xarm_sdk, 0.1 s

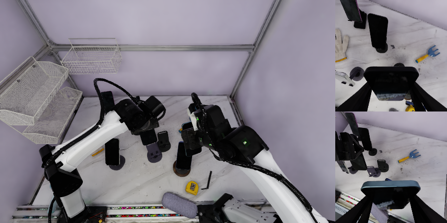R 239 -164 299, 60 25 -76, 34 -94 -5, 71. L 329 36 236, 53 6 -85, 26 -96 9, 71. Camera -57 -62 795, 64 -1 -77, -1 -100 1
right.set_servo_cartesian([238.9, -163.7, 299.0, -176.6, -40.1, 17.7])
right.set_gripper_position(655)
left.set_servo_cartesian([329.1, 35.5, 236.3, 173.6, -31.4, 18.6])
left.set_gripper_position(654)

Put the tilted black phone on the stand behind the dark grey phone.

right.set_servo_cartesian([199.6, -191.7, 291.8, -176.2, -42.3, 17.5])
right.set_gripper_position(525)
left.set_servo_cartesian([342.4, 2.2, 224.2, 176.9, -35.1, 20.3])
left.set_gripper_position(531)
